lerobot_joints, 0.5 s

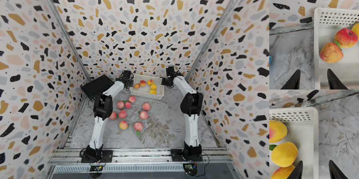R joints 6 138 130 -53 4 19, 582 -255 115, 49 -2 -87, -22 -97 -10, 47. L joints -21 136 119 -29 -2 -9, 590 92 114, 66 -22 -72, -21 -97 10, 47. Camera -57 65 790, 64 -2 -77, -1 -100 2
{"right_j1.pos": 6.3, "right_j2.pos": 137.8, "right_j3.pos": 129.6, "right_j4.pos": -52.8, "right_j5.pos": 3.7, "right_j6.pos": 19.0, "right_grip.pos": 50, "left_j1.pos": -21.1, "left_j2.pos": 136.0, "left_j3.pos": 118.7, "left_j4.pos": -29.3, "left_j5.pos": -1.7, "left_j6.pos": -9.2, "left_grip.pos": 50}

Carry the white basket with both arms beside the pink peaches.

{"right_j1.pos": 6.3, "right_j2.pos": 139.6, "right_j3.pos": 123.7, "right_j4.pos": -45.4, "right_j5.pos": 3.4, "right_j6.pos": 19.0, "right_grip.pos": 48, "left_j1.pos": -21.3, "left_j2.pos": 139.1, "left_j3.pos": 117.3, "left_j4.pos": -24.1, "left_j5.pos": -1.7, "left_j6.pos": -9.3, "left_grip.pos": 49}
